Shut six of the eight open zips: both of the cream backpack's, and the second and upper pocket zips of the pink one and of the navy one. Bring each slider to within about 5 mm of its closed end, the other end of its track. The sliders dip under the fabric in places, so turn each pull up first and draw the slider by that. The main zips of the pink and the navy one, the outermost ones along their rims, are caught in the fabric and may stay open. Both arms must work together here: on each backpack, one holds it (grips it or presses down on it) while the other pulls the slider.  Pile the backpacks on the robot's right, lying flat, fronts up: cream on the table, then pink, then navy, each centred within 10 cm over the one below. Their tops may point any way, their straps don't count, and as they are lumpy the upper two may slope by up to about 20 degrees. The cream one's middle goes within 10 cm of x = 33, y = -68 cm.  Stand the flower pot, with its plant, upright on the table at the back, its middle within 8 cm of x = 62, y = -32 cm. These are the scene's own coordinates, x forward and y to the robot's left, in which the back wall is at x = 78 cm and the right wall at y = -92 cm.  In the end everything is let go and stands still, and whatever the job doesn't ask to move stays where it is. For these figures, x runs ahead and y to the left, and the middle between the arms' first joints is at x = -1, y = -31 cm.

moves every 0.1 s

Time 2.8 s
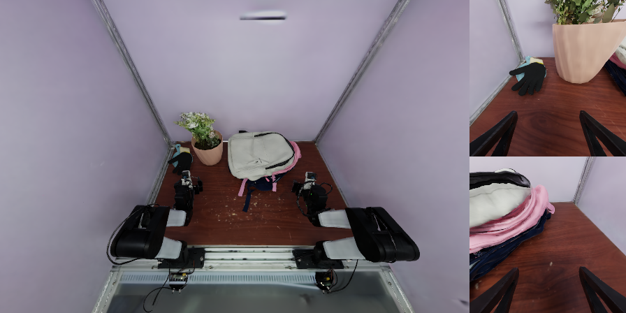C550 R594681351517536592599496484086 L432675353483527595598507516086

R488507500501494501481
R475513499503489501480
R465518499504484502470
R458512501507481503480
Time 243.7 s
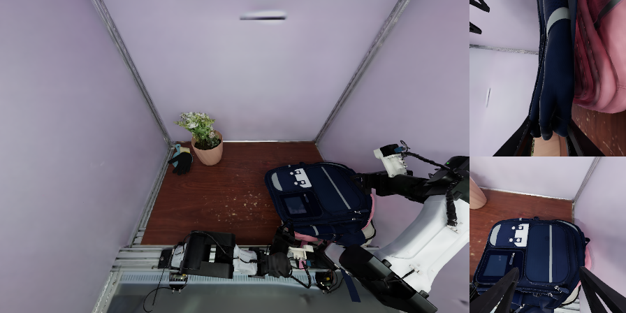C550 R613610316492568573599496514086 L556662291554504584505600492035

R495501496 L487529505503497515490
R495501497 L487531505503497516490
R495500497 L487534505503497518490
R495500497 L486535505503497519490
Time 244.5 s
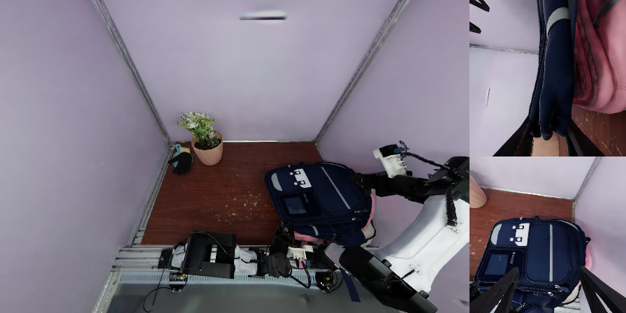C550 R612611315492569572599496515086 L556663291554504584506599492035

R496499498 L487534505503497519490
R498499499 L488532504503497518490
L490530504503497518490
L490529504503497518490
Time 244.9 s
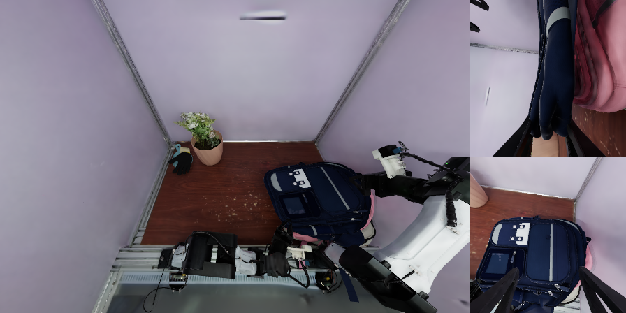C550 R612611315492569572599496515086 L555664291554503584506599492035

L490529504503498518490
L491528504503498518490
L491528504503498518490
L492527504503498518490
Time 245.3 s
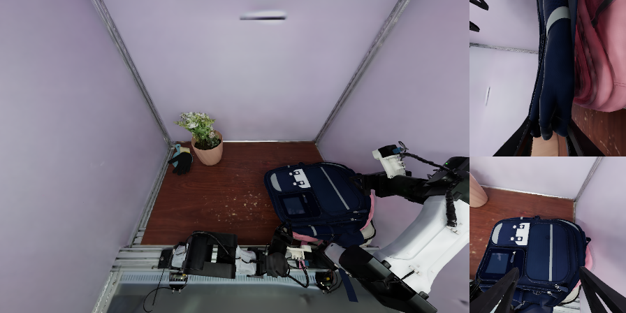C550 R612611315492569572599496515086 L555664291554503584506599492035

L492527504503498518490
L492527504503498518490
L492527504503498518490
L492527503503498518490
L492527503503498518490
L493526503503498518490
L493525503502498518490
L493525503502498518490
L493525502502498518490
L493525502502498517490
L493525502502498517490
L493525502502498517490
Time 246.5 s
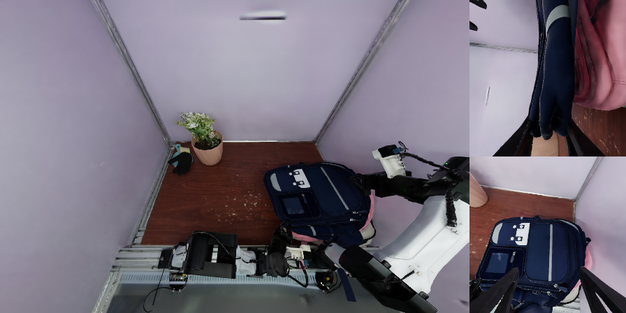C550 R612611315492569572599496515086 L554665291554504584506600492035

L494525502502498517490
L494525502502498517490
L494524502502499517490
R505507495496514507492 L494524502502499517490
R511515491492529514491 L494524502502499517490
R516522487488541520486 L494524502502499517490
R521527487486548523491 L494524502502499517490
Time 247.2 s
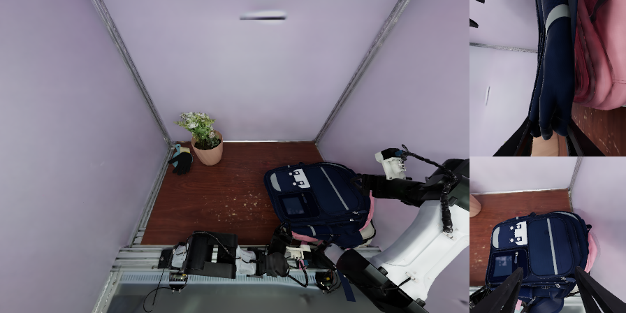C550 R612614312500574567599507493072 L554665291553504584505600492035

R525528488485551525486 L494523502502499517490
R527529488485553525490 L495523501502499516490
R527529487485554525486 L495522501502499516490
R526531486484555526491 L495522501502499516490
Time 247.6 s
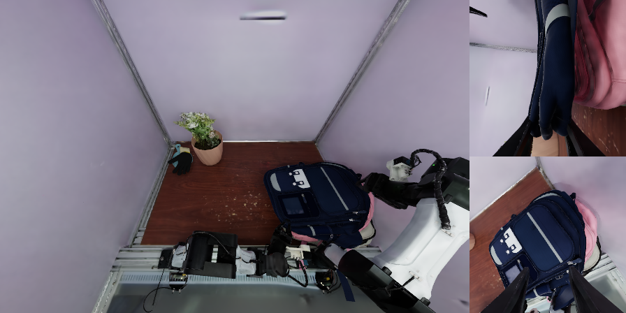C550 R618621308510584553581524446054 L554665291553504585505600492035

R524532484486555525486 L495522501502499516490
R522533483488554524491 L495522501502499516490
R520532481491554522486 L495522501502499516490
R520532481492554521491 L495521501503499516490
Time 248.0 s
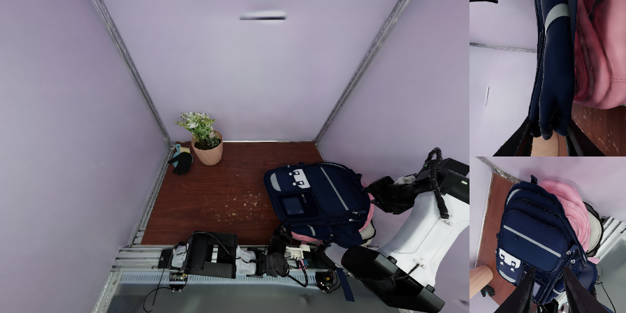C550 R623629304513592538539530413036 L554665291553504585505600492035

R517533483491544519492 L495521501503499516490
R514534486491534516500 L495521501503499516490
R509536487489522514500 L495521502502499515490
R505537488488514512500 L495521502502499515490
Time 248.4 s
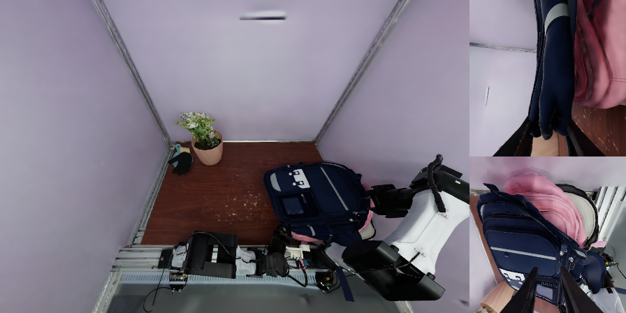C550 R626638300507596526506526404031 L554665291553504585505600492035

R504527491491508508500 L496520501502499515490
R504517494494505505500 L496520501502499515490
R505509496497504502500 L496520501502499515490
R504507496498503501500 L496519501503499515490
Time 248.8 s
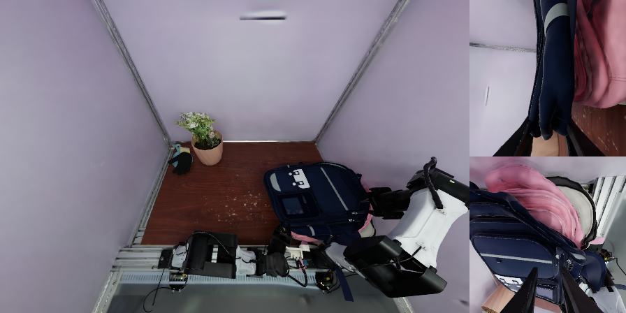C550 R626642299503598522502522402031 L554666291553505585504600492035

R504507497498503501500 L496519501503500515490
R504507497498503501500 L496519501502499515490
R504507497497503501500 L496519501502499515490
R504507497497503501500 L496519501503500514490
R504507497498503501500 L496519501503499514490
R504507497498503501500 L496518501503500514490
R504507497498502501500 L497518501503500514490
R504507497498502501500 L497518501503500514490
R503507497498502501500 L497518500503500514490
R503507497497502501500 L497518500503500514490
R503507497497502501500 L497517501503500514490
R503507497497502501500 L497517501503500514490
R503507497498503501500 L497517501503500514490
R503507497498503501500 L497517500502500514490
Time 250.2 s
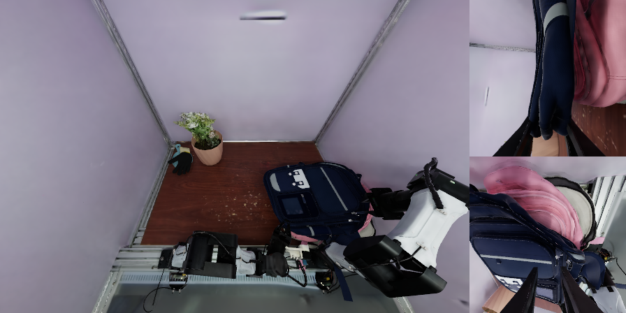C550 R626642299503598521501521402031 L553666291553505585504600492035

R503506498498502501500 L497517500502500514490
R503505498 L497517500502500514490
R503505498 L497517500502500514490
R503505498 L497517501503500514490
R503505498 L497517501503500514490
R503505498 L497517500502500514490
R503505498 L497516500502500514490
R503504499 L497516500502500514490
